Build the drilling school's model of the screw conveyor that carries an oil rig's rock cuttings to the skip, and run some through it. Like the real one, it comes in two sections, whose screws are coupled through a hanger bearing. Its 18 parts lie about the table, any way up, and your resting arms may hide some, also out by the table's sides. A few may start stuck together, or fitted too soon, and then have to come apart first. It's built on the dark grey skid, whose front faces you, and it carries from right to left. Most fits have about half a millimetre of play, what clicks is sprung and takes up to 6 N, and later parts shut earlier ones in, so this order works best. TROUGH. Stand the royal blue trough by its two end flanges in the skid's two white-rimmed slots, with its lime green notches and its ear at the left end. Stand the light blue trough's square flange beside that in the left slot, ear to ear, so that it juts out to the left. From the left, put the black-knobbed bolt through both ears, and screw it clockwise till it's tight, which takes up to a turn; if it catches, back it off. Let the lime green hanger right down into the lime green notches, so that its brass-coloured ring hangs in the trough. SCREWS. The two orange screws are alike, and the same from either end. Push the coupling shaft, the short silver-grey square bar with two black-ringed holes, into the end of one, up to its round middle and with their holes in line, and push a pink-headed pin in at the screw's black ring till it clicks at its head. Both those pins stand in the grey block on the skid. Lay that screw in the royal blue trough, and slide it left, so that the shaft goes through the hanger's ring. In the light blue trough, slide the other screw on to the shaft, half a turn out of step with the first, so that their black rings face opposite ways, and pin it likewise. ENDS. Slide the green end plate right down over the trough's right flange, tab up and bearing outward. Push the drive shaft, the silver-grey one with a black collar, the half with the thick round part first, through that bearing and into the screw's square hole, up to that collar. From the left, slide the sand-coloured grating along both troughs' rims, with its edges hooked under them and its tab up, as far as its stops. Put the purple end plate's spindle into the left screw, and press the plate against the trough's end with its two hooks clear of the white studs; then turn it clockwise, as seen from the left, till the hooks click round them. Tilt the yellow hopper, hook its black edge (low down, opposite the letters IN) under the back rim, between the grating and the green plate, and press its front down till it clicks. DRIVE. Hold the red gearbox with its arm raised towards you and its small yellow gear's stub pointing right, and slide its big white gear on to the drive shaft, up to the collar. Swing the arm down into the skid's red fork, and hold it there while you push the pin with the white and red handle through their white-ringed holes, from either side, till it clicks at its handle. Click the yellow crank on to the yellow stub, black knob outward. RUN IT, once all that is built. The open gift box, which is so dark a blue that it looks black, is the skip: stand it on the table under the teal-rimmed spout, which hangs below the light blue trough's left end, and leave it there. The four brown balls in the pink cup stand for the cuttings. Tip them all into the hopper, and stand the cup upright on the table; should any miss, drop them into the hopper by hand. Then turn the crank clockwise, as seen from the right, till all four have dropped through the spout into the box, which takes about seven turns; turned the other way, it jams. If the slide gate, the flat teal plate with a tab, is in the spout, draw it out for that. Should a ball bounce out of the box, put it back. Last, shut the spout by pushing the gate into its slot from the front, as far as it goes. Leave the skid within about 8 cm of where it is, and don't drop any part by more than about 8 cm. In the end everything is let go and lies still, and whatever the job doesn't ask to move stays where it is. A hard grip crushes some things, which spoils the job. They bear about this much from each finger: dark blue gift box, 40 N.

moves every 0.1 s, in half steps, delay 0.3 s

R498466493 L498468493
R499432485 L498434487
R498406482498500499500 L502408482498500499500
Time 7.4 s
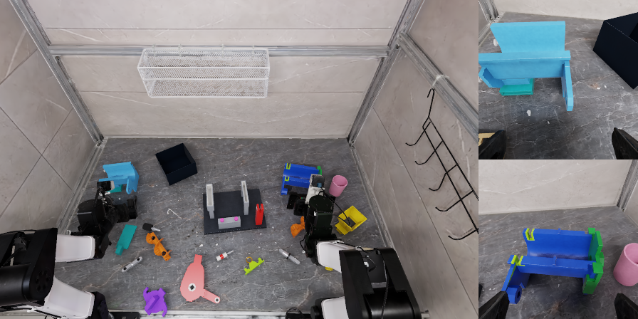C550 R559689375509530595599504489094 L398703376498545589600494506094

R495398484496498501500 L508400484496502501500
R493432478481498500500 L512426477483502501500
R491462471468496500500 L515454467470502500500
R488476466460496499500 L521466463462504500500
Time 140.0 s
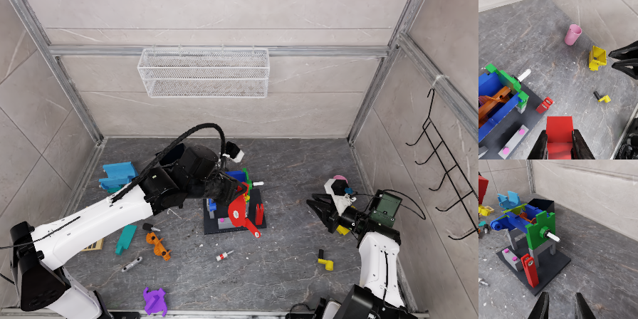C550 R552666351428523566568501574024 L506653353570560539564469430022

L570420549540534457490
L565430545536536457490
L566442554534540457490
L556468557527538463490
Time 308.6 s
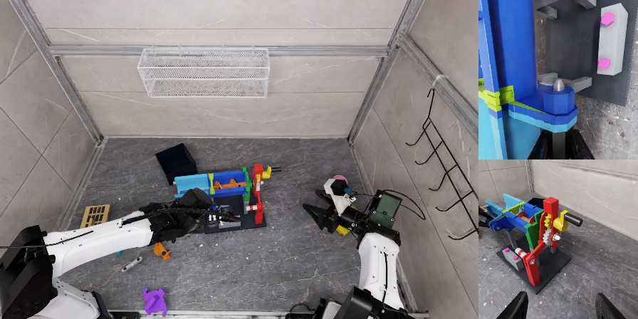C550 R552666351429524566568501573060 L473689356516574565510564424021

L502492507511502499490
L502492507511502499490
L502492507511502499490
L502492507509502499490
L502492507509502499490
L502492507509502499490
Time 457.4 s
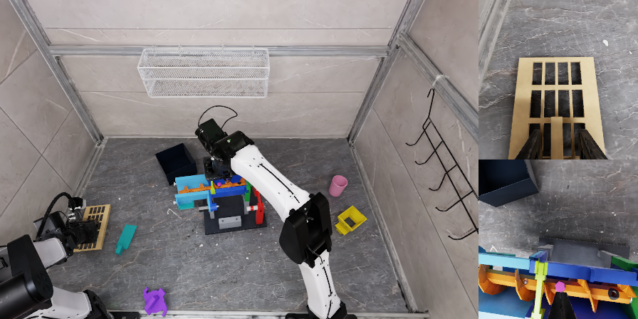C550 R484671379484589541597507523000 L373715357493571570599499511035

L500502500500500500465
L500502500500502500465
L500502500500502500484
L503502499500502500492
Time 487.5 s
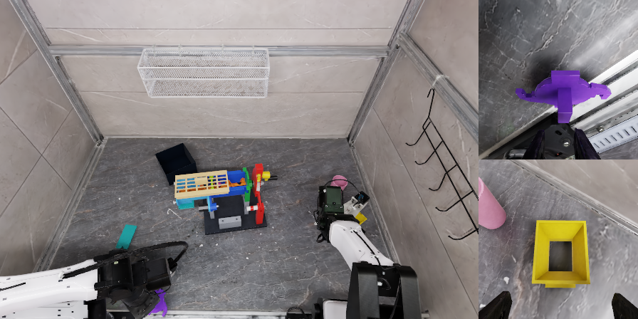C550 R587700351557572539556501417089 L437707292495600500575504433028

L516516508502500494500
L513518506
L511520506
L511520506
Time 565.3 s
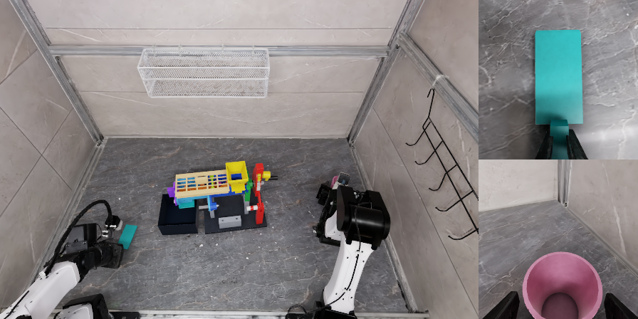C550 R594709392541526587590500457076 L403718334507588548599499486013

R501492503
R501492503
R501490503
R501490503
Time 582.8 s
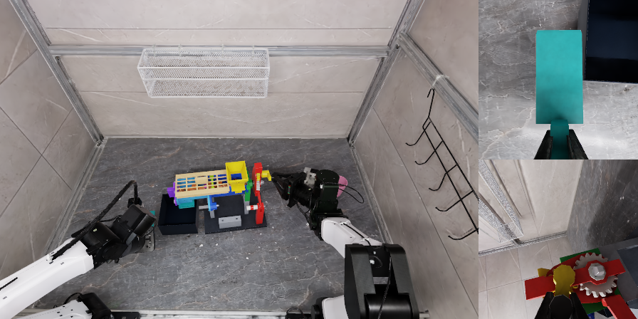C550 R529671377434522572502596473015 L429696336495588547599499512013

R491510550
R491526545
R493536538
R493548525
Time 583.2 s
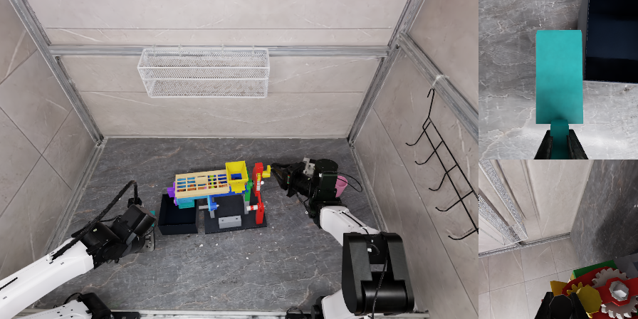C550 R528668384434521572502597474015 L429696336495588547599499512013

R495556515
R497548509
R501550498494502500500
R503548491494502500500
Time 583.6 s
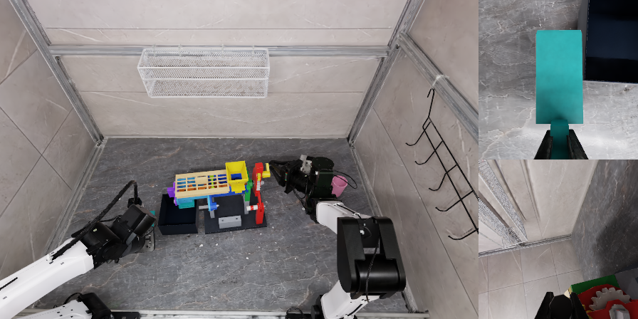C550 R528671389433519572502597477015 L429696336495588547599499512013

R506550487492504499500
R503548491489502501500
R500536487493498502500
R499522489
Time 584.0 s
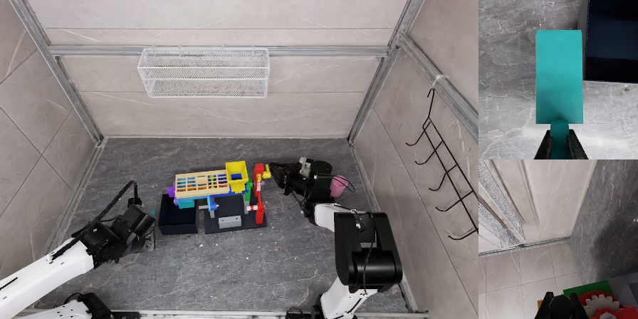C550 R528675389435518573502598478015 L429696336495588547599499512013

R499518485
R497514484
R498512482
R498508487
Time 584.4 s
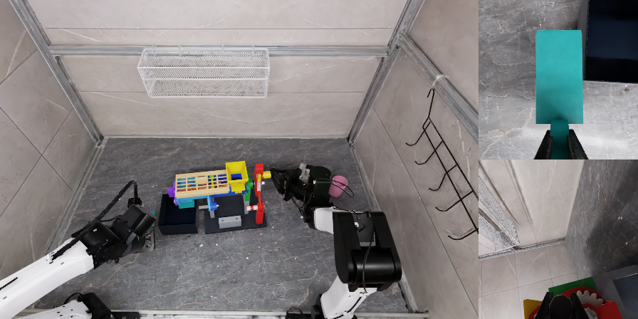C550 R528680387435521573503597475015 L429696336495588547599499512013

R498506489
R496502492
R496502492
R496502492
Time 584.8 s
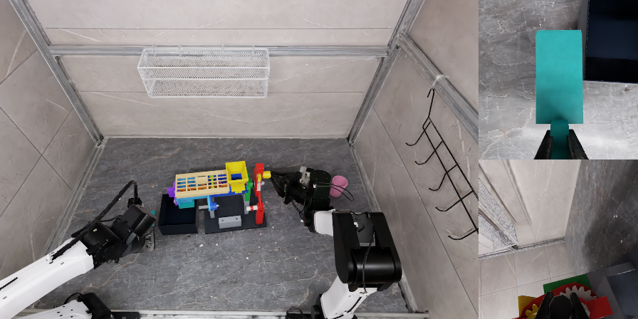C550 R529681385435521573503597475015 L429696336495588547599499512013

R496502492
R496502494
R496502494
R497500497
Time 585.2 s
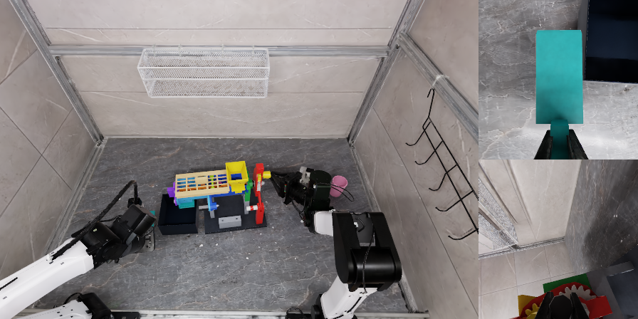C550 R529681385435520573502597475015 L429696336495588547599499512013

hold
hold
hold
hold
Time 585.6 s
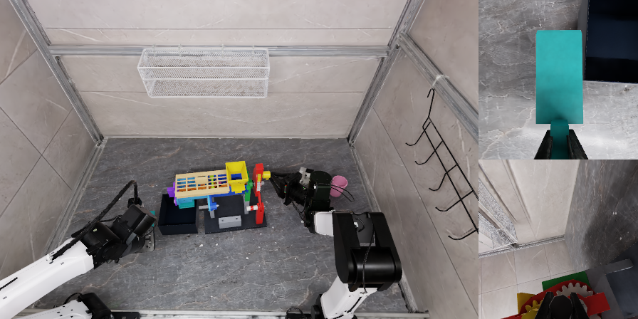C550 R528682384434520572502597475015 L429696336495588547599499512013

hold
R501502485
R503502472
R505494460
R507484460
R507474468
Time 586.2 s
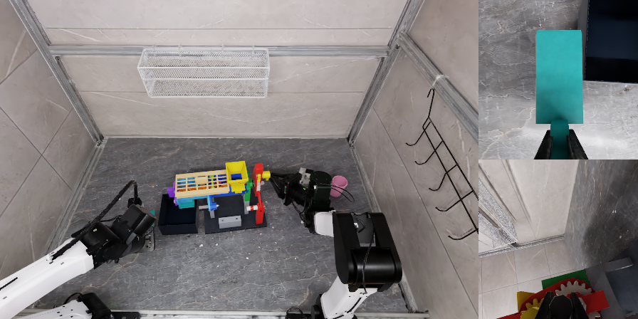C550 R528682383434521572502597474015 L429696336495588547599499512013

R505466474
R505460487
R504456495
R499456508
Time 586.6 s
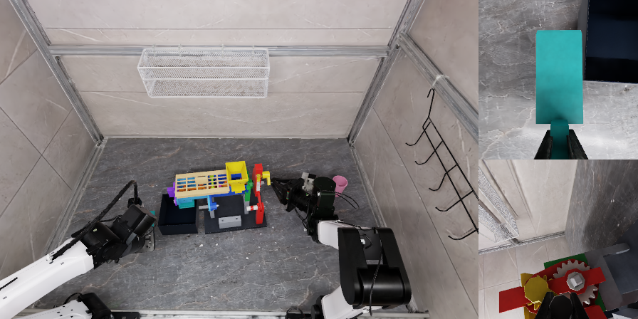C550 R529679377434520572502597474015 L429696336495588547599499512013

R495454520
R493454533
R496454543
R495462553505502498500
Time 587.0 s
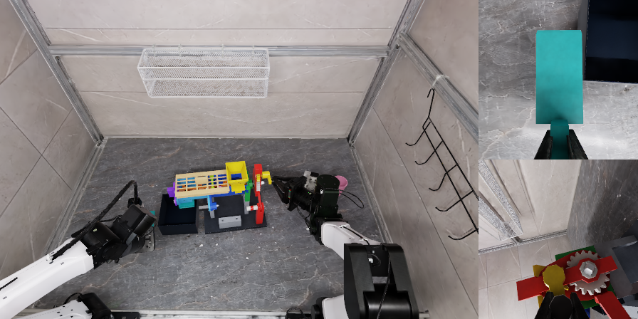C550 R529674375434521572501596473015 L429696336495588547599499512013

R494478559
R494498561
R493510559
R493526551
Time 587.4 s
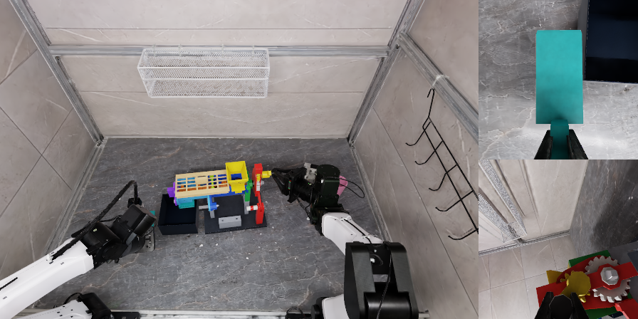C550 R529669380433521571501596473015 L429696336495588547599499512013

R495538545
R497548533
R499558523
R503564510
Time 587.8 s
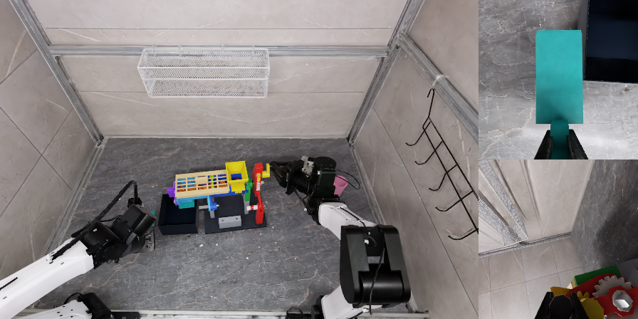C550 R528669386433520571501597474015 L429696336495588547599499512013

R508570496497506497500
R509570480494506498500
R507562468494502498500
R506534464
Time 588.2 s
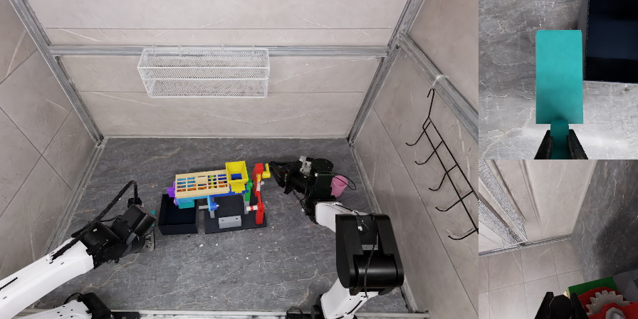C550 R528673389433518572501597477015 L429696336495588547599499512013

R505504466507500498500
R505494461
R505484460
R507472468
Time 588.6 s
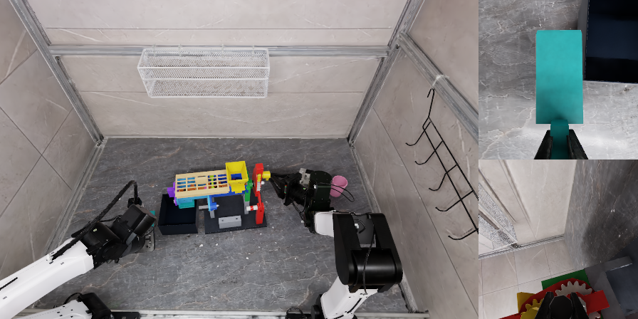C550 R528682383434521572501596473015 L429696336495588547599499512013

R505466474
R505460487
R504456495
R501456509
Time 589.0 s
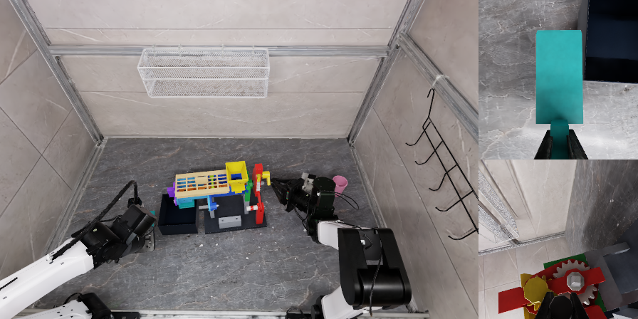C550 R529679377434520572501596474015 L429696336495588547599499512013

R495452520
R495454534
R495454545
R495464553505500498500
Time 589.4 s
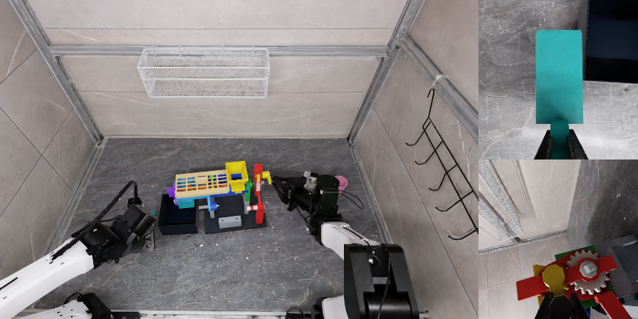C550 R529674375434521572501596473015 L429696336495588547599499512013

R494480559
R494500559
R493510557
R495526551505504498500
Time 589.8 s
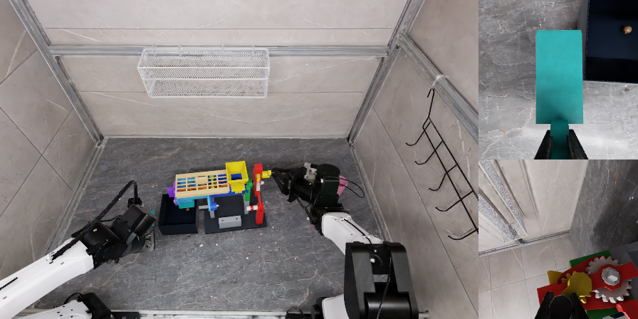C550 R529669379433521572501596472015 L429696336495588547599499512013

R495538545503504497500
R497550533
R499558523
R501564509497506497500
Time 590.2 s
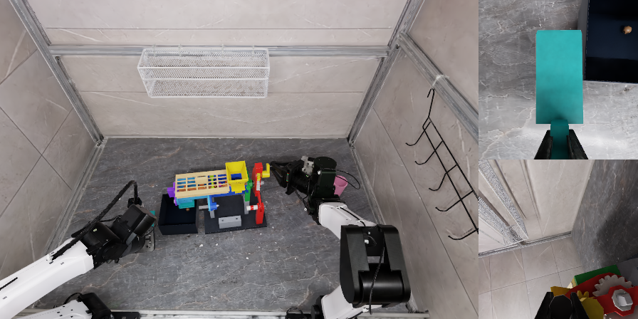C550 R528669386432520571501597474015 L429696336495588547599499512013

R508568496497506497500
R509568480495506496500
R507558468494502498500
R505530466
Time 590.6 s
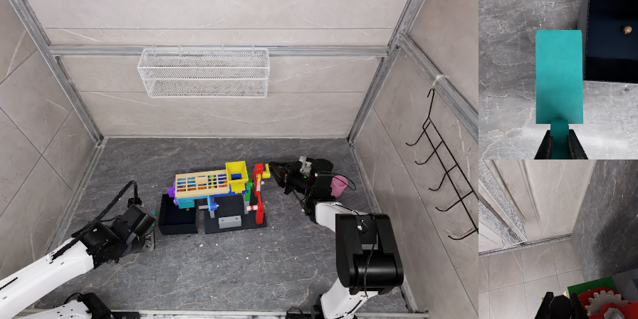C550 R528674389433518572501597476015 L429696336495588547599499512013

R505504466507502498500
R507494462
R507484460
R507474468
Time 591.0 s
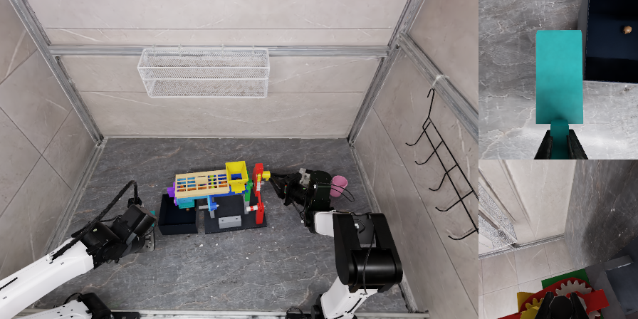C550 R528682383434521572501596472015 L429696336495588547599499512013

R507466475
R505460487
R505456498
R501456511
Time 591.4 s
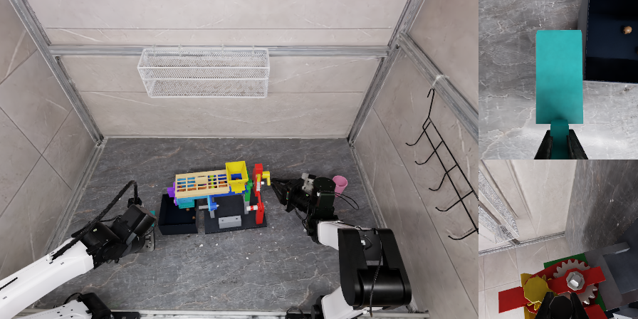C550 R529679376434520572501596474015 L429696336495588547599499512013

R495452521501498496500
R495454534
R494454542505498498500
R497464552507500498500
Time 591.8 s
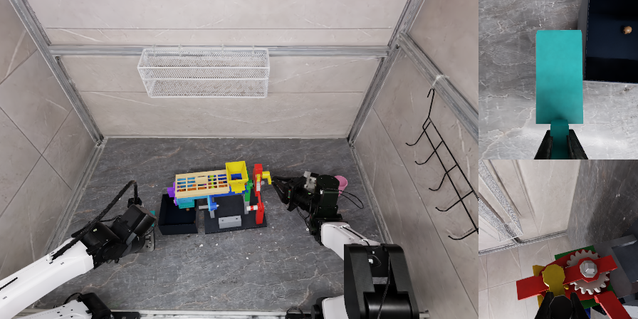C550 R529674375434521572501596472015 L429696336495588547599499512013

R494480559505502498500
R493498559
R493510559505502498500
R495526551503504497500
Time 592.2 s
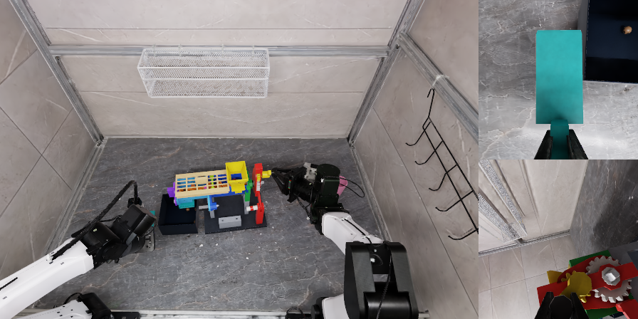C550 R529668380433521571501596472015 L429696336495588547599499512013

R495538545
R495548532
R497558522
R499550515
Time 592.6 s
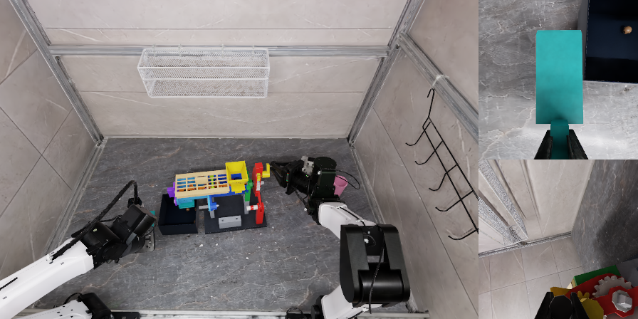C550 R528669386432520571501596474015 L429696336495588547599499512013

R503550503497504497500
R505546498
R504546493
R504540495
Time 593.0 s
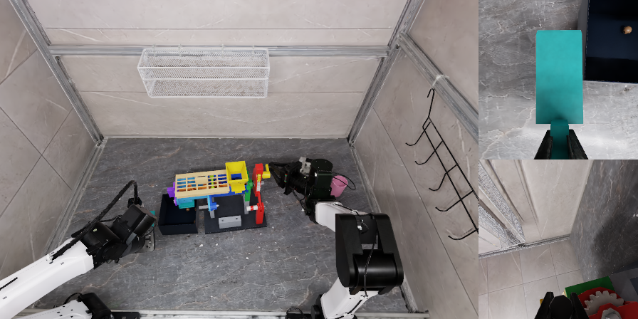C550 R528674389433519572501597475015 L429696336495588547599499512013

R504528495
R501514496
R503512492
R501510490
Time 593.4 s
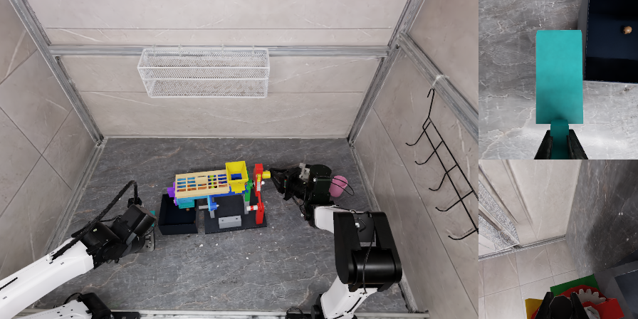C550 R528679387434522572501596472015 L429696336495588547599499512013

R502508488505502498500
R503504492
R503502497
R503500503
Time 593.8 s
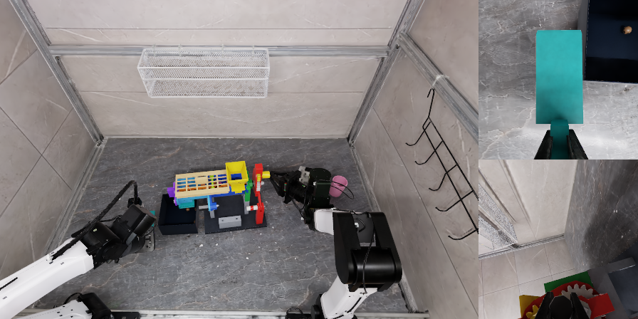C550 R528681385433522571501596472015 L429696336495588547599499512013

R503500503
R503500503
R503500503
R503502503
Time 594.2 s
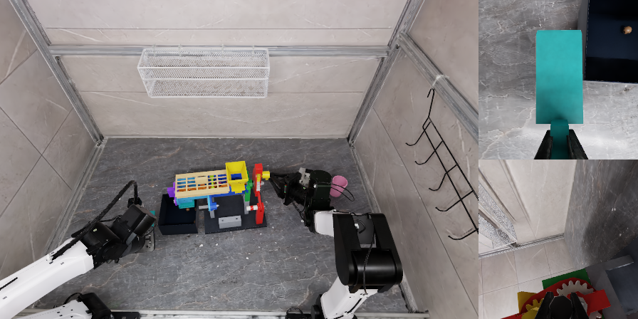C550 R528682384433522571501596472015 L429696336495588547599499512013

R503500503
R503500503
R502500505
R503500503
R503500503
R503502486
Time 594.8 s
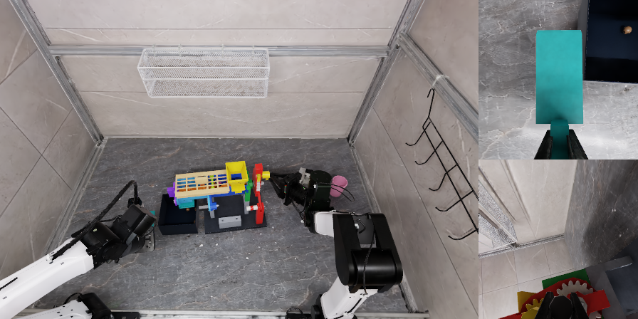C550 R528682384434521572502596473015 L429696336495588547599499512013

R501504471
R502494458
R502484456
R502472465
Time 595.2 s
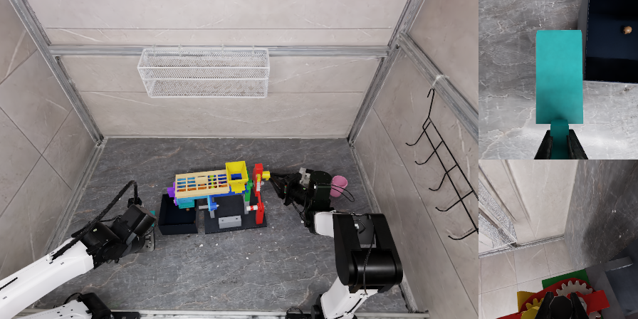C550 R528682383434521572502597474015 L429696336495588547599499512013

R503464472
R501456484
R501452492
R497448508
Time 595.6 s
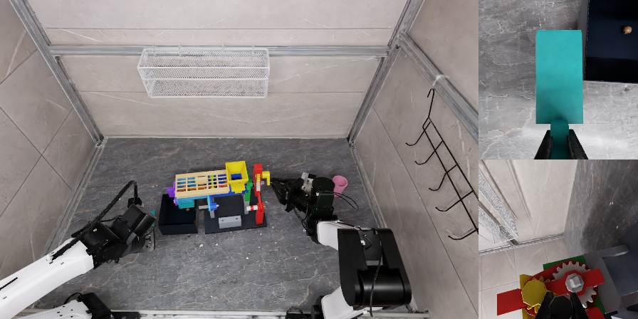C550 R529679377435521573503597475015 L429696336495588547599499512013

R494444519499496502500
R491448533
R490448541
R493454552506500502500
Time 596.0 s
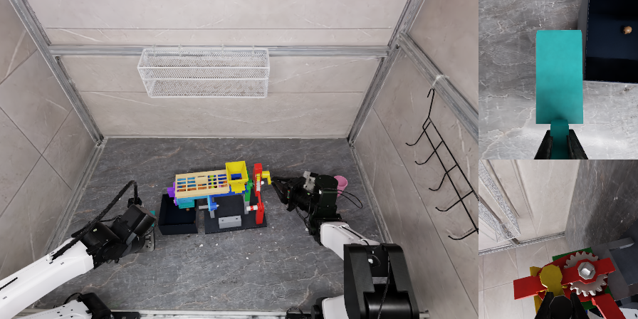C550 R529675375435522572503596473015 L429696336495588547599499512013

R492468561506500502500
R491498556
R491514552
R491528544
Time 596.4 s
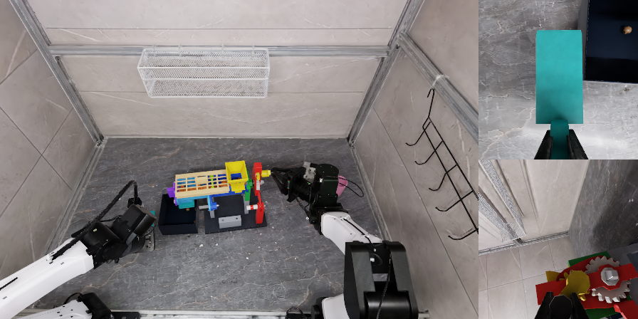C550 R528668380434521572503597474015 L429696336495588547599499512013

R492540535
R492548523
R494558513492500504500
R494550504490500503500
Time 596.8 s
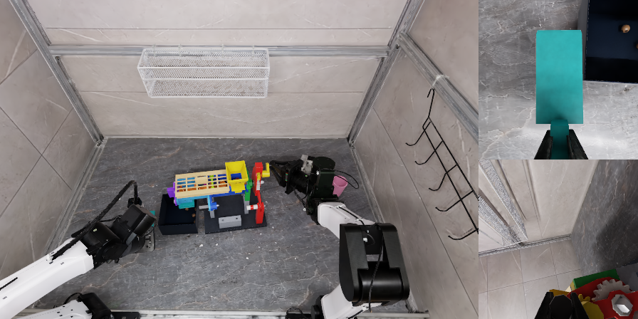C550 R528669387434520572503597477015 L429696336495588547599499512013

R498548495490500503500
R499540489492500504500
R502538488492500504500
R501534490492500504500
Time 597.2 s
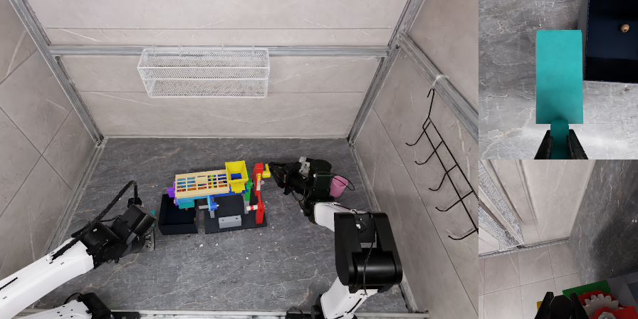C550 R528674390435519573503597477015 L429696336495588547599499512013

R499524489494498504500
R498518487494498504500
R497518484494498504500
R498514482497496503500
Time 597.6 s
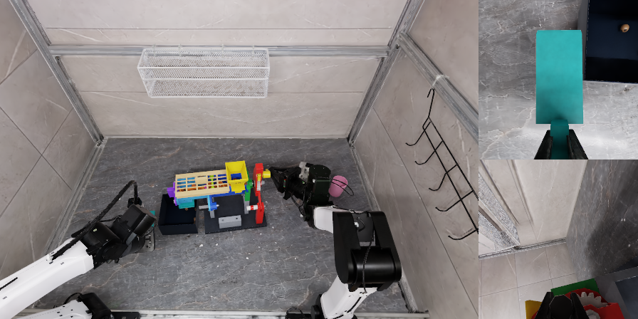C550 R528679388435520574503597476015 L429696336495588547599499512013

R498510482
R497506484497496503500
R496504488495496502500
R497504490494496504500
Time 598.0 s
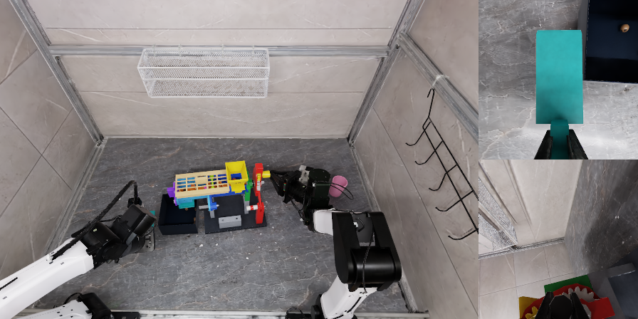C550 R528681386435521573503597476015 L429696336495588547599499512013

R496504492494496504500
R496504492494496504500
R496504492494496504500
R496504492495496502500
